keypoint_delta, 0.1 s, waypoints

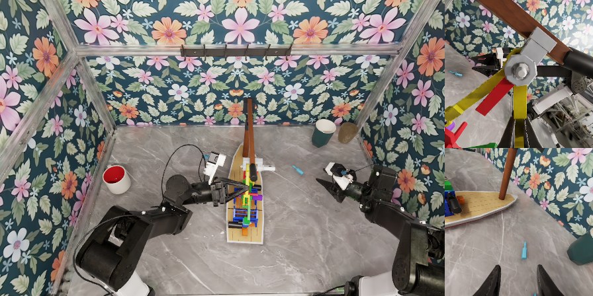R 348 755 485, -62 35 70, 62 -33 71, 39. L 60 648 377, 99 -13 6, -5 -73 -69, 11. Camera 900, 0 78 63, 100 0 0

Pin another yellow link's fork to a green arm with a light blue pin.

R524528510516520501520540491 L500500501500508507499492492
